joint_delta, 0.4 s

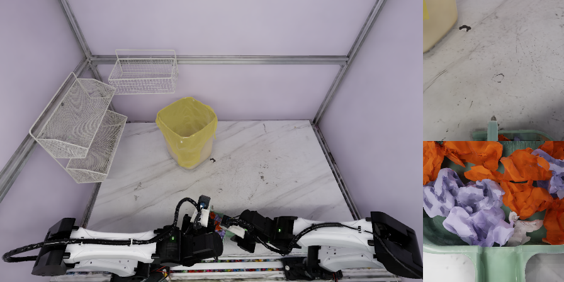R joints 68 71 29 -15 -1 -1, 105 -33 46, 20 51 -84, 94 -35 1, 24. L joints -87 60 39 -35 -55 -48, 150 75 176, 83 -28 -47, -33 -94 -3, 8. Camera -128 71 893, 63 -2 -77, -2 -100 1

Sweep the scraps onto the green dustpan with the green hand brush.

R500501501497499498476 L498501493514511499492
